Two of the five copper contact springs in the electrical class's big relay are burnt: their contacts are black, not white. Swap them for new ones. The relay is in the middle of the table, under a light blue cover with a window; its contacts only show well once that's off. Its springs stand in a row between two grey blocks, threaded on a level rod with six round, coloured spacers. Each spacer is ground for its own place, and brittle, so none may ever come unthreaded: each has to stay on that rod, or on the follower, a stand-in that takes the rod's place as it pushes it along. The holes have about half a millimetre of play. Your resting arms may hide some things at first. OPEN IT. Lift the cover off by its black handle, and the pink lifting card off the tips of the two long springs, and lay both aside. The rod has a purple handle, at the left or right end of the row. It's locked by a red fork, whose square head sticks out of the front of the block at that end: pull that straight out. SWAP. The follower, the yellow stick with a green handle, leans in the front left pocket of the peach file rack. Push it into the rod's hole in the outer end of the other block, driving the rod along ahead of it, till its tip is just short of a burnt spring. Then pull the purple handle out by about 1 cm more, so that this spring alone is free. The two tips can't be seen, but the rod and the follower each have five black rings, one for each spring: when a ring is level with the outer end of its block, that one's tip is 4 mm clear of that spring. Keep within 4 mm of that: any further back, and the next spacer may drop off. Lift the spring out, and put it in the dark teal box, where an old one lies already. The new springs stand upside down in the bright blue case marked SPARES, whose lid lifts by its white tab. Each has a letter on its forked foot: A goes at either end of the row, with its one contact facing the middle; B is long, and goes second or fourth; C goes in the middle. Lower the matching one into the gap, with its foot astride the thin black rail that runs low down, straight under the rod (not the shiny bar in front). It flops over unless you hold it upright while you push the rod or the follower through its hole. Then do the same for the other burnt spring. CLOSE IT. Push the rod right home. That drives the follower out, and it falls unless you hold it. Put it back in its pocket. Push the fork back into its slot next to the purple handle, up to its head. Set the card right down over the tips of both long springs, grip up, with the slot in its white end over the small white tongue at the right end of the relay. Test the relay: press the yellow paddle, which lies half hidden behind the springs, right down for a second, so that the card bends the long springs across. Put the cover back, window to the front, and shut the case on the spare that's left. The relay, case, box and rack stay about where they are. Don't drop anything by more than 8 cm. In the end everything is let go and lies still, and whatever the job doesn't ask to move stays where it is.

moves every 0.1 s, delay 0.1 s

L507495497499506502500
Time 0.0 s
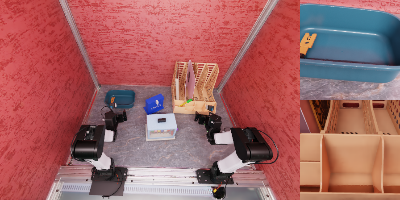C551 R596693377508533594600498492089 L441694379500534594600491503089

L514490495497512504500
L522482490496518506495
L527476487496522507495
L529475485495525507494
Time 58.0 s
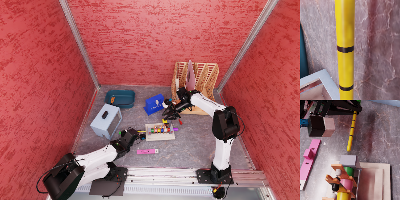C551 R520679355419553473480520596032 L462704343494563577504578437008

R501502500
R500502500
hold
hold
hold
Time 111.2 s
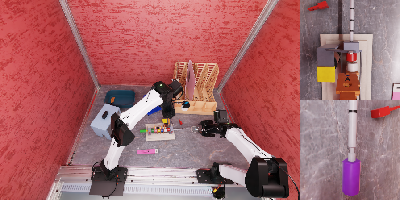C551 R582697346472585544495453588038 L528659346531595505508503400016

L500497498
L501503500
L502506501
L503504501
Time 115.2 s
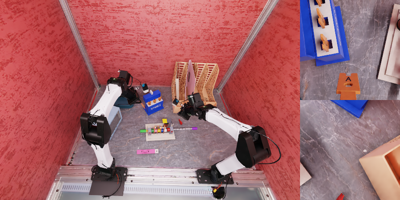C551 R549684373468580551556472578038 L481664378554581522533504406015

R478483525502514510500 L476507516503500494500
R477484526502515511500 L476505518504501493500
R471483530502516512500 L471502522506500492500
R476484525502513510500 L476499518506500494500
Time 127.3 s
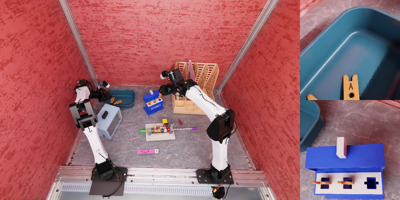C551 R518659397457573554587517546025 L424685410569555547556501417036

R498505467482502512500 L531469507517505509500
R497503469482501512500 L532471509519505509500
R496503468481501513500 L529470509521504509500
R497504470482501512500 L524471506519503508500
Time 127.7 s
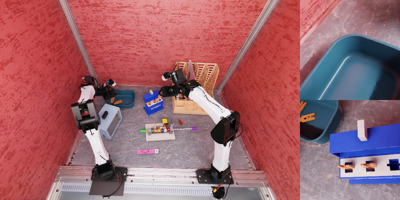C551 R517658389448573545584534542025 L436679410569553549549516414036

R498502471482502512500 L527462506522503507500
R498500471481502513500 L532458505525504507500
R498501473482501512500 L531462501523504506500
R498500474482501513500 L532460499524504506500
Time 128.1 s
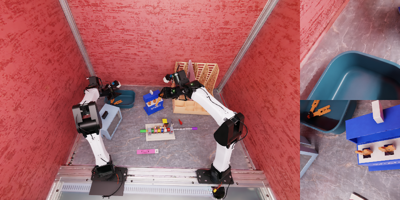C551 R516656382441572536580549535025 L445674408569549554544531416036

R497499475482501514500 L532459497525504505500
R496498477484501514500 L530463495523504504500
R495496479484500514500 L532461492524504503500
R494494481484500515500 L532461490526504503500
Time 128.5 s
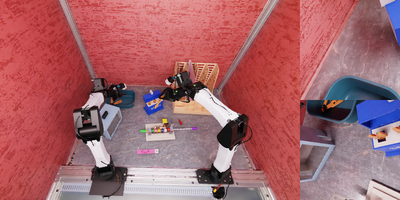C551 R516655377433569528574562526025 L455669404570542557538545419036

R495494483485500514500 L530463488525504502500
R496496482484500514500 L530461485526504502500
R496495482484500515500 L530460483526504501500
R496495483484500514500 L529462481525504501500
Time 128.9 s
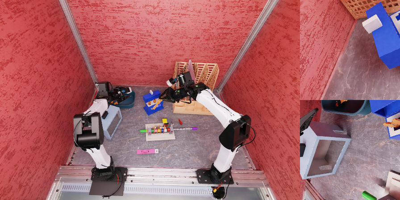C551 R515653374425563521566573517025 L465665397573534559533559426036

R496494484484499514500 L528461478526504500500
R495494486484499514500 L526463475526504499500
R496495485484499514500 L525465473525503498500
R496496486483499514500 L525465470525504497500
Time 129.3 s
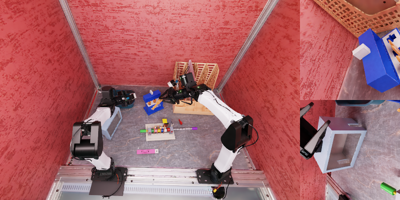C551 R515652371418555515557582506025 L474661387577523560529570435036

R497494487484499514500 L524464468526504497500
R497493488484499514500 L522465466526504496500
R497494490487499511500 L515468478521502497500
R497495492487498511500 L513470476520502496500
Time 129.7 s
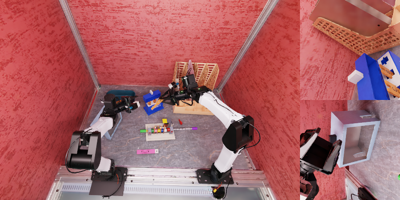C551 R514651370412547510547588494025 L481658376581512558527580446036

R497496494487498511500 L512472471521502496500
R498498495485498512500 L516476460521504495500
R498501495487499509500 L512475472518503496500
R498503496488499507500 L509474474519502495500
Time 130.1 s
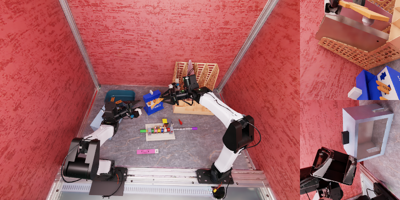C551 R514649370408538507537592484025 L486656364584501554527586456036

R498505498489499505500 L506476475518501495500
R499506499490499504500 L507482471517502495500
R499509500490500503500 L506479475516501495500
R499511501491500502500 L504478480515500495500
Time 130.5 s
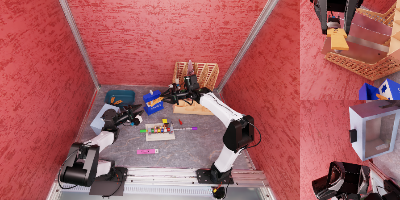C551 R514647370407535506533592480025 L488656357585495552528589463036

R498513500492499502500 L503479486512500496500
R499514499493498501500 L505482492510500496500
R499515498493498501500 L507484497508500497500
R498516498493498500500 L509488498506500497500
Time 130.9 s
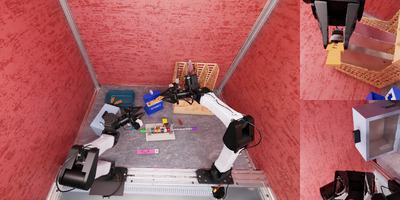C551 R514646371406533506531592478025 L489653353586489549528591470036

R498516498493498500500 L508492500504500498500
R498516498493498500500 L508493501504500498500
R498516498494499500500 L508493502505500498500
R499513498495499500500 L506491502505499498500
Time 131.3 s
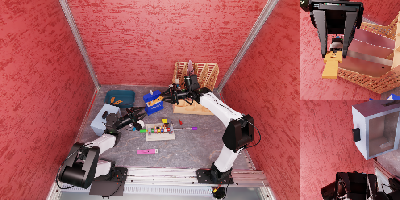C551 R514649371406533504531592475025 L492654352588489547528591469036

R499506499 L503489502506499498500
L501486501506498498500
R499497500 L501487501506498498500
R500497500 L501487501506498498500
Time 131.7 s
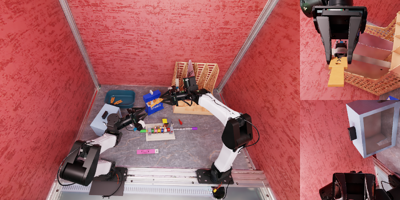C551 R514651370406533503531591472025 L493655352588489546528591469036

R500498500 L500487501506498498500
R500498500 L500489502505498499500
L500491502504499499500
L500493501
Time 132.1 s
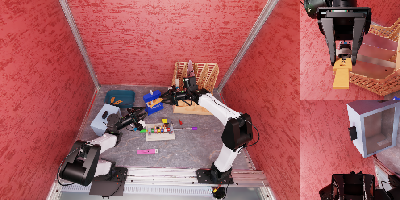C551 R514651370406533503531591473025 L493653353587487547529591472036

L500494501
L500496501
hold
hold
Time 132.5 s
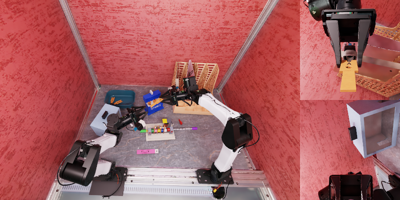C551 R514651370406533503531591473025 L493651353587485547530592475036

hold
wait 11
L506498505
L510495509499501500500
L510495510
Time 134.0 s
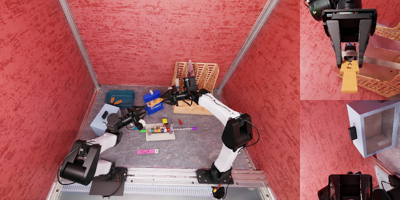C551 R514651370406533503531591473025 L494651353587485546530592474036

L509498510498500500500
L508503509
L508504509
L506504507498499500500
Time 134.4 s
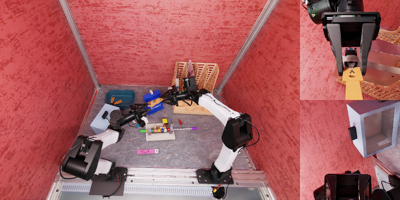C551 R514651370406533503531591473025 L497650356588486545529592472036

L506501505
L507500504
L509500504
L507501504
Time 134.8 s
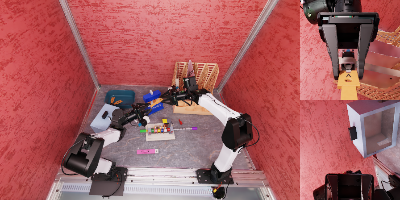C551 R514651370406533503531591473025 L500650357589486544529591471036

L504501504
L501501503
L500500502
L500501502
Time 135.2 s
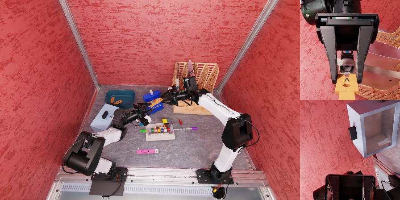C551 R514651370406533503531591473025 L501650358588486545529591471036

hold
hold
hold
hold
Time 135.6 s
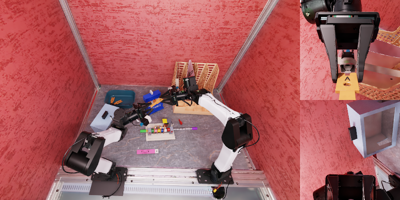C551 R514651370406533503531591473025 L501650358588486546529591472036

hold
L500500498
L500499497
L500499497501501500473
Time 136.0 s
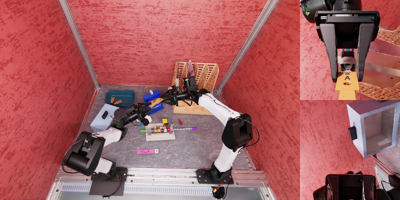C551 R514650370406533503531591473025 L501651358588486546529591472036

L499498497501500500473
L499498497501500500486
L499499496501501500494
L499499496501501500494
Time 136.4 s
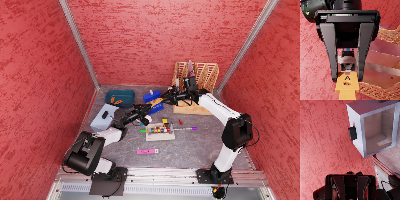C551 R514651370406533503531591473025 L501651358588486546529591472016

L499499496500501500494
L499499496
L499499497
R500499500501500500525 L500499497
R500500500501500500525 L500500499
R500500500501500500516
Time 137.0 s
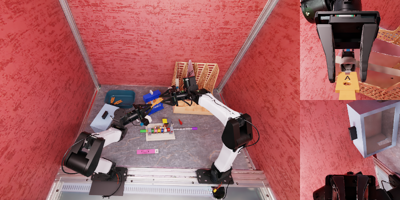C551 R514650370406533503531591473041 L501650358588486546529592472016

hold
hold
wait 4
R512493498501500499500
R524484496502499500500
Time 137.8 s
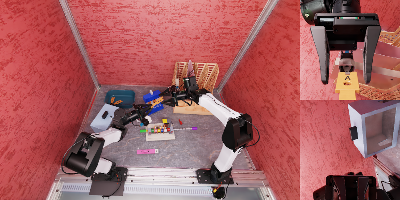C551 R514650370406533503531591474049 L502650357588486545529592472016

R524484495
R529492493503496497500 L500502500
R531506490503492493500 L500502500
R530518486506488489500 L492505490498499501490
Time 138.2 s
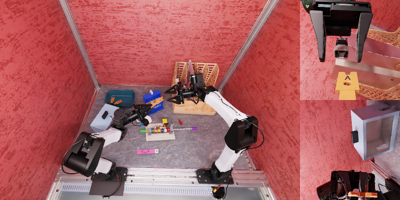C551 R524644371407536507534592482049 L501650357588486545529592472016

R527529483508486486500 L484509481496499503490
R524540482508484484500 L492502473491497506490
R523545482508484483500 L503491473488495508490
R524542482510484482500 L513494477482493511490
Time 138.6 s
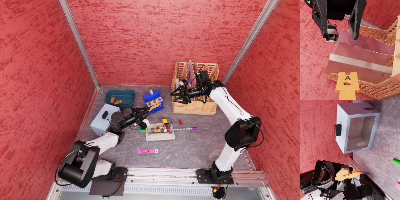C551 R532646369411545504545589500049 L499651351588490547527591468015

R525537482512484482500 L515507483476491514490
R527535483513484482500 L512518492472489516490
R527534483514484482500 L509524493470487518490
R527532483514484483500 L507523494470487518490
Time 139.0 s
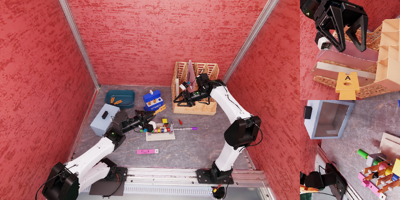C551 R538654365419559501558579522050 L506648342587507549520586453015

R527531481514485483500 L506519493472488518490
R527529481515485483500 L505516494473488518490
R527526482515485484500 L507517495474489518490
R526525485516485484500 L507517494474489518490
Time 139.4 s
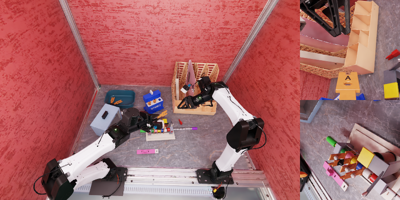C551 R546661361430571502564562545050 L511651340579534550511574433015

R526526487516486484500 L507515494475490517490
R526527488516486484500 L506510494475491516490
R526527489516486484500 L506507495476491516490
R526526491517486484500 L506505495476492515490
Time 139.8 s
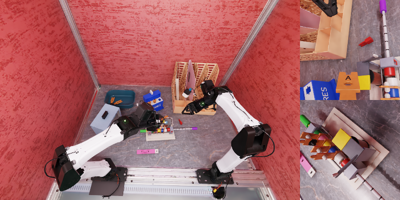C551 R553666357441580508565541565050 L516655339568559544505557418015

R526526492517486484500 L507505495476493515490
R525525492517486484496 L507506494475494515490
R525525493517486484500 L508506493474495515490
R525525492516487484500 L507505495474495514490
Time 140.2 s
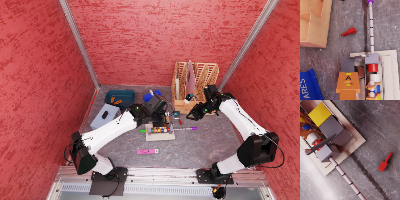C551 R560671354452586518559516579047 L522656341555576534505537407015

R525525492516487484500 L504505498474495514490
R525525491515487484500 L503505502474495515490
R525525491515487484500 L502506504474495516490
R523523492514488485500 L501520504477496516490
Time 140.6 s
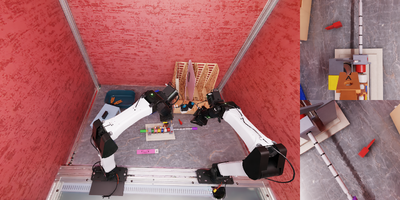C551 R567676351462588530548491587046 L529657345544588519507518402015

R521522493513489486500 L498533499480498515490
R517520494510490489500 L495538493483500514490
R518521493511490488500 L493536491488501512490
R519523492512489487500 L493533493493501509490
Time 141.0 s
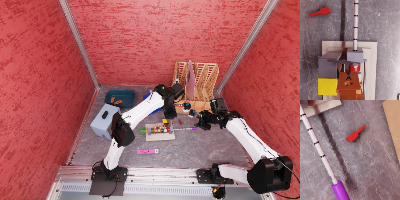C551 R573680349470586541536470589046 L532667348530595505509502400015

R521525489513488486500 L492520493496501505490
R522524490514487485500 L494510494498501503490
R520524491515486486500 L497497497
R518524491516485486500 L498493498
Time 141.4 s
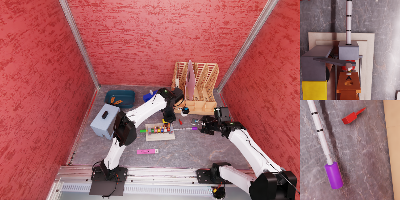C551 R580685346476582552520452585046 L530676347524597500509498400015

R517523492515486487500 L496494497
R515521493514487488500 L495494496
R510517496510489491500 L495494496
R502517499504491495500 L496494496
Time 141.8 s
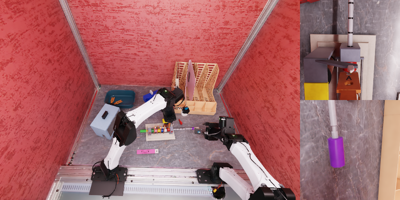C551 R587690343482575564503435576046 L531675347525597501509498400015

R497517502500493499500 L496494497
R495520502497495501500 L497494497
R494522500496497503500 L498494499
R495522498495498503500 L500496499
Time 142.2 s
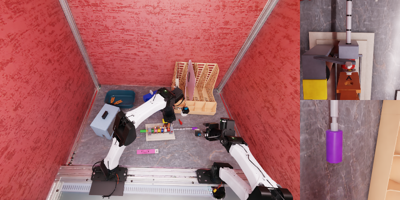C551 R588692344482572567495431572046 L530675347524597500509498400015

R495522498495499503500
R495522498495499503500
R495520497494499503500
R496517495494499503500
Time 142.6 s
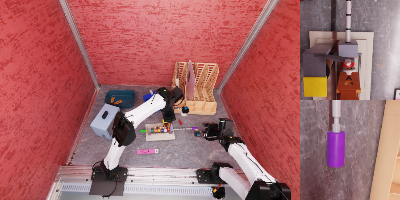C551 R588694346482572567494431572046 L530674346524597500508498400015

R496515495494499503500
R496514494494499503500
R496515493494500503500
R495514493494500504500
